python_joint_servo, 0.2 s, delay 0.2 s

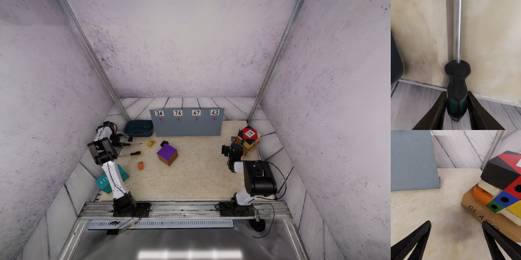R joints 0 89 26 35 8 0, 392 -332 92, 87 -15 -46, -14 -99 7, 87. L joints 28 145 126 -62 3 110, 466 543 17, 16 3 -99, -98 -12 -16, 32. Camera -142 -67 893, 66 0 -75, 0 -100 0
right.servo_j([-0.002, 1.561, 0.451, 0.605, 0.145, 0.006])
right.gripper.move(0.087)
left.servo_j([0.484, 2.533, 2.192, -1.089, 0.052, 1.926])
left.gripper.move(0.032)

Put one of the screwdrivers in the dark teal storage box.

left.servo_j([0.486, 2.538, 2.209, -1.106, 0.060, 1.926])
left.gripper.move(0.000)
